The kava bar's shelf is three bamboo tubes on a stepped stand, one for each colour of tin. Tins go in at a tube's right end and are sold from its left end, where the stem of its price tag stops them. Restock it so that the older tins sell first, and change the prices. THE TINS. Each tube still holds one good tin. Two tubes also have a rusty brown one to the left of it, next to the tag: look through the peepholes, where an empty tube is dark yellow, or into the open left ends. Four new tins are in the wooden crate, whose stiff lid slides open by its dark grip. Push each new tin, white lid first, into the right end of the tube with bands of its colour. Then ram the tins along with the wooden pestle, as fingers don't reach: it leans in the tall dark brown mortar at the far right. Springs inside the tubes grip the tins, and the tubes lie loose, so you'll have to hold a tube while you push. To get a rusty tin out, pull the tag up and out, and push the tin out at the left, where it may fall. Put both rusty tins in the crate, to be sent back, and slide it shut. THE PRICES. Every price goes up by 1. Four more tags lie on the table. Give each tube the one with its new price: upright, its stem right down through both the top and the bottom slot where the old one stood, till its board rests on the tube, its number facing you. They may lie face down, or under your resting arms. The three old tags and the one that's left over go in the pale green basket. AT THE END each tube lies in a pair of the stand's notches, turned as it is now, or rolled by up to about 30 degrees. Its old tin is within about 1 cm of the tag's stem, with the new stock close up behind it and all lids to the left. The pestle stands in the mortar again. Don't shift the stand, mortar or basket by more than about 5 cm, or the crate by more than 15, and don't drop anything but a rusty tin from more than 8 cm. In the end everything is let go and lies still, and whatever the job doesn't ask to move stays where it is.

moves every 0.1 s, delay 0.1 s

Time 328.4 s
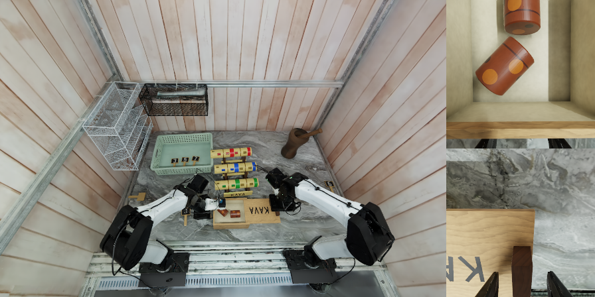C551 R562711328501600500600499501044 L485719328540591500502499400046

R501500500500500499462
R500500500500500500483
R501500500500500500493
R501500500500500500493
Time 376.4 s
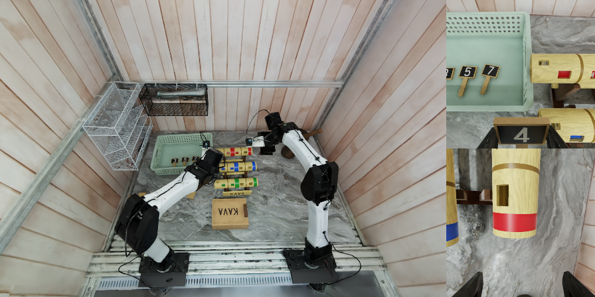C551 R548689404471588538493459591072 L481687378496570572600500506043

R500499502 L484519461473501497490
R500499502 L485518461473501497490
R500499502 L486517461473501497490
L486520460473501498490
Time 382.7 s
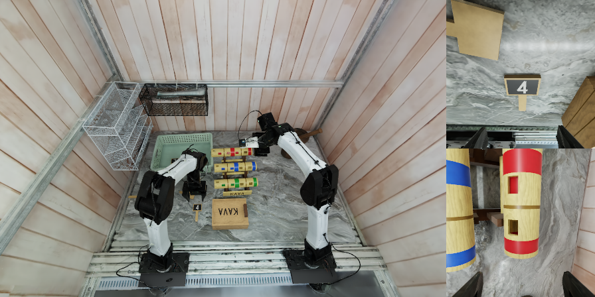C551 R540685398473588540495458590072 L467712341500594466600501501061

R499504501 L501497499
R499503501 L501497500
R499503501 L501498501
R499503501
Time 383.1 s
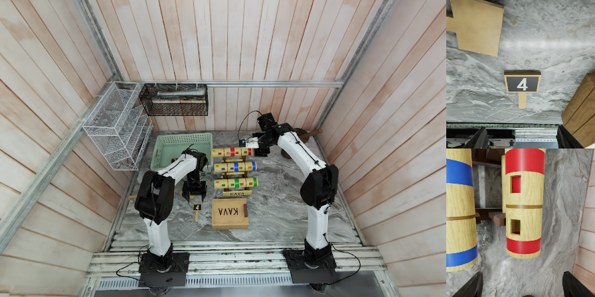C551 R540685398473588539495458591072 L467712340500594465600501501061

R499503501
R500503501
R500503501
R500503501
R500503501
R500503501
R500503501
R500503501 L501512498
R500502501 L501522497
R500502501 L501527496
L502529497500501500500
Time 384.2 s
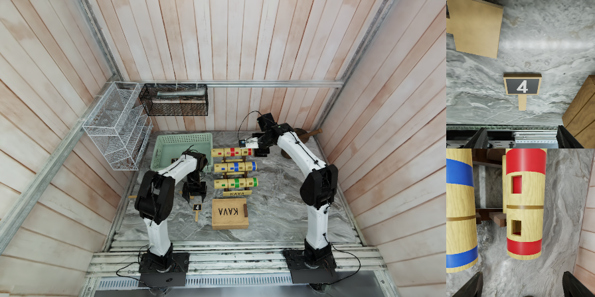C551 R540685398473588539495458591072 L466714340500593464600501501061

L503527500
L502526500
L502523500
L502517500
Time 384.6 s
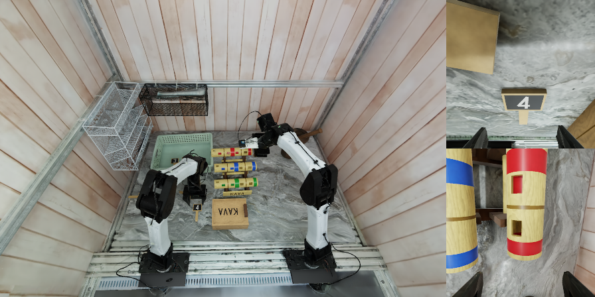C551 R540685398473588539495458591072 L466720339500594465600501501061

L502516500
L502516498
L501518497
L501519496
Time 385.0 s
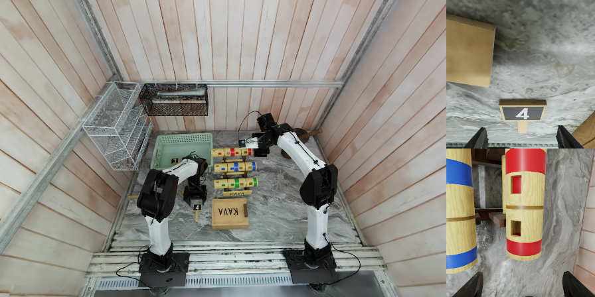C551 R540685398473588539495458591072 L466722340500594466600500501061

L501517497
L501513497
L501511498
L501509497
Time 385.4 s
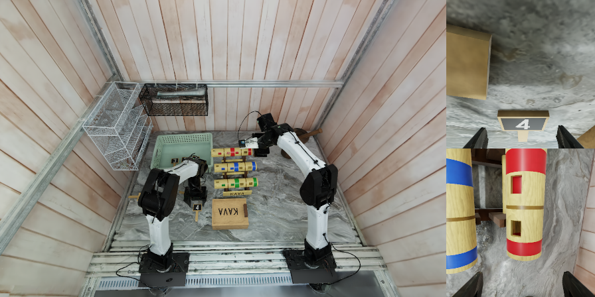C551 R540685398473588539495458591072 L466725340500594466600500501061

L501509496
L501509496
L501509496
L501507496
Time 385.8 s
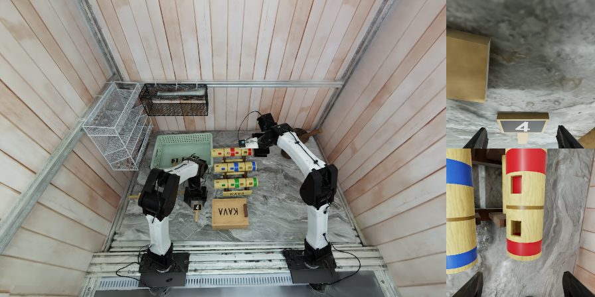C551 R540685398473588539495458591072 L467725340500594466600500501061

L501504498
hold
hold
hold
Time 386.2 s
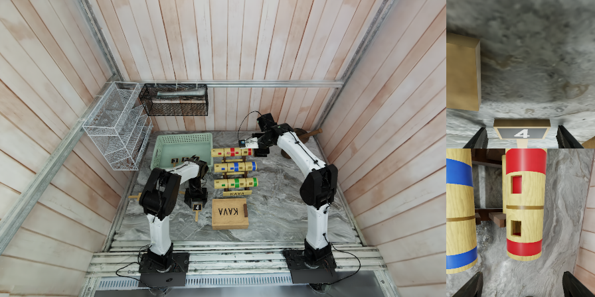C551 R540685398473588539495458591072 L467727339500594465600500501061

hold
hold
L500500499499499500471
L500500499499499500471
L500500499500500500485
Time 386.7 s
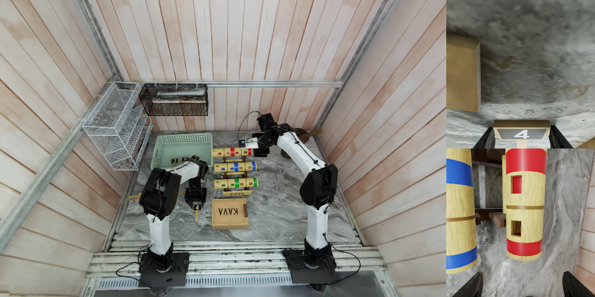C551 R540685398473588539495458591072 L467727339500594465600500501046

L499500500500500500491
L499500500500500500490
L500500499500500500490
R496511505 L499485499
R492522511 L499470499
R492523511 L499468499
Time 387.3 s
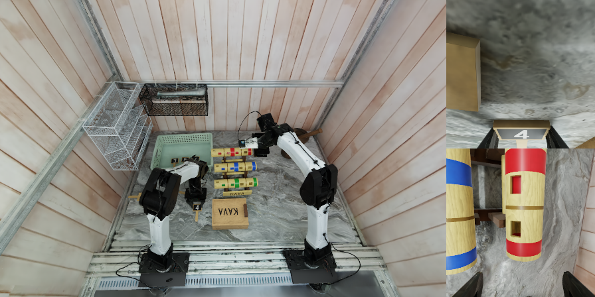C551 R539687399473588539495458591072 L467726338499593463600501501043

R491524511 L502457506507500499490
R491519509 L503451508513500499490
R491511508 L502455508513500499490
R490514508 L502456512518499500490
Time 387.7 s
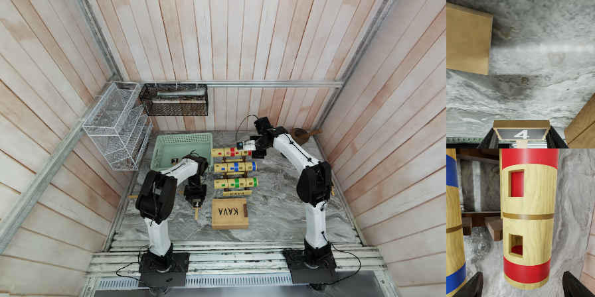C551 R538694402473588538495459591072 L468717340501595468600499501043

R489518509 L502459515521499501490
R491515507 L503459518525498502490
R494510504 L504457522529498501490
R496503501 L504458527531498501490
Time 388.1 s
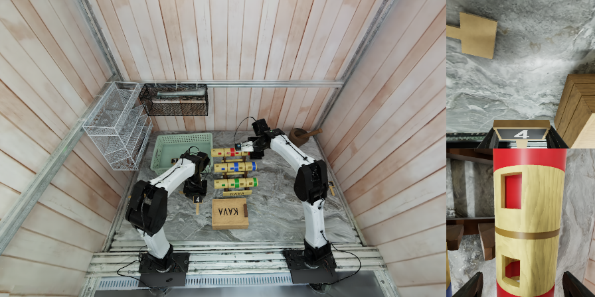C551 R536699404473588538494459591072 L470707342502599485600498501043

R496499501 L504460530532497501490
R496499500 L504462532532497501490
R497499500 L504463534532497501490
R497499500 L505463537534497500490
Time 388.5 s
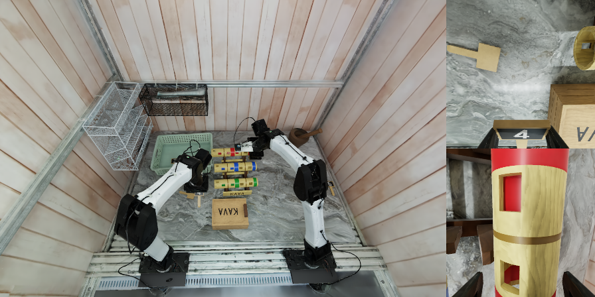C551 R536699404473588539494458591072 L472697347501599510600498501043

L506462539535497500490
L508461542536497499490
L509459545536496499490
L510457547537496498490
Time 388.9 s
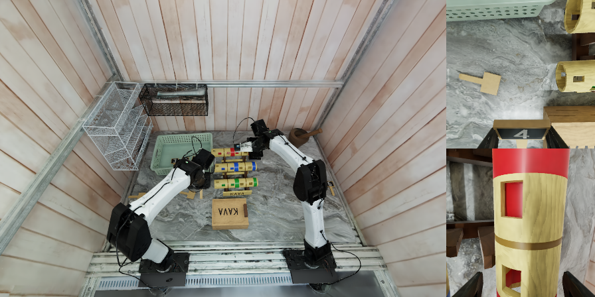C551 R535699404473588539495458591072 L474691354501594534600499501043

L510456548538496498490
L510454548539496498490
L511450549540496497490
L511447549541497497490
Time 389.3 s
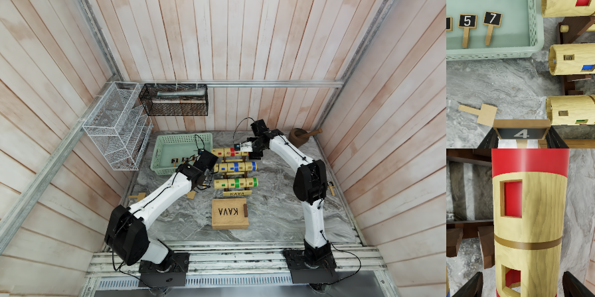C551 R536700404473588539495459591072 L478687364499581559600499502043

L512445549541497497490
L512443549542497496490
R500498501 L512441549543497496490
L512446547541496496490
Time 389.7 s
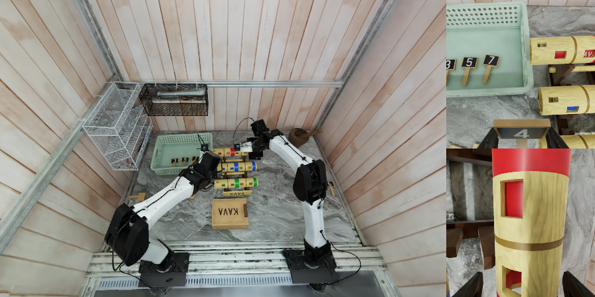C551 R536700404473588539495459591072 L481682373500564576600499501043

L511451543537496496490
L510454538534496496490
L507455531530497495490
L505455526528497495490
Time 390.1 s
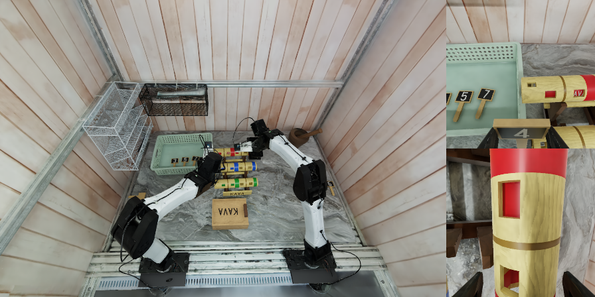C551 R535699404473588539495458591072 L485680383500545589600499501043

L503457522525496495490
L501460520522496495490
L500463518520496495490
L499465516520496495490
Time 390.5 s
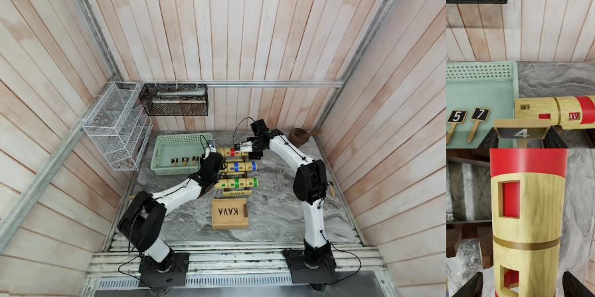C551 R535699404473588539495458591072 L487677389500533594600498500043

L499466515519497495490
L497467511517497496490
L496466508515497496490
L495466506513496495490
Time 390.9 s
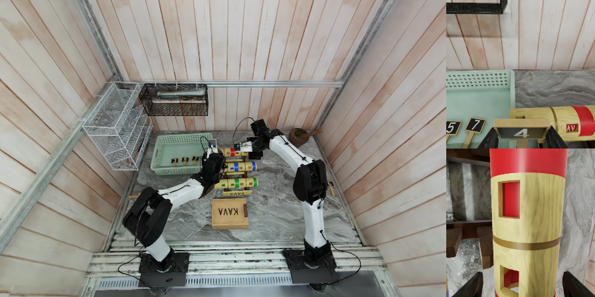C551 R535699404473588539495458591072 L489677391501527596600498500043

L494468506512496495490
L494470505511496496490
L495472505510497496490
L496476504509498496490
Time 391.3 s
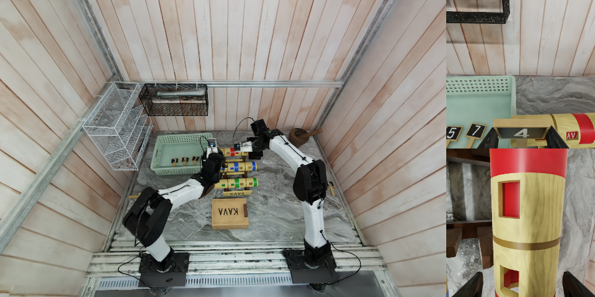C551 R535699404473588539495458591072 L488674392499523597600498501043

L498480503507499496490
L499485502505500497490
L500490501503500498490
L500493500
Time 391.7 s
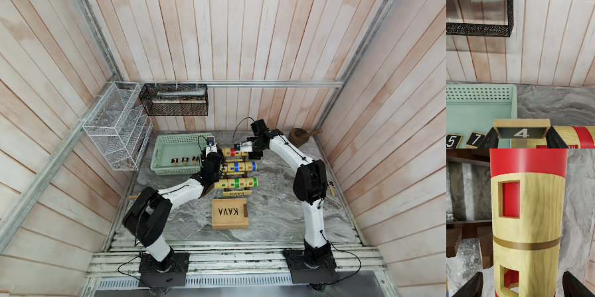C551 R535699404473588539495458591072 L487670393498517599600495503043

L501494500
L501495500
L501496500
L501496499
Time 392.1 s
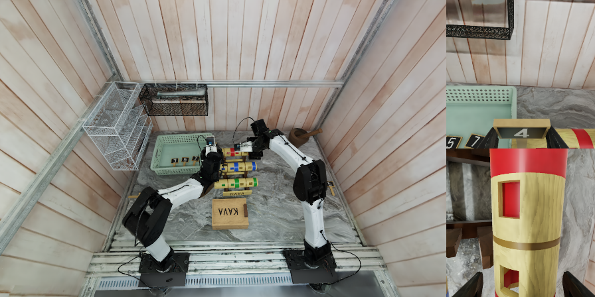C551 R535699404473588539495458591072 L487670393498516599600495503043

L500498499
hold
hold
L501502500
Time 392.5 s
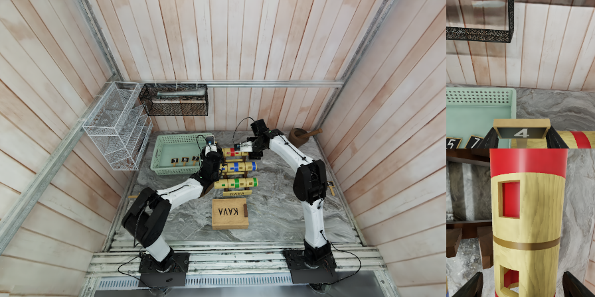C551 R535699404473588539495458591072 L487669393498515599600494503043

L501502500
L501502500
L501503500
L501503500
L501503500
L501502500
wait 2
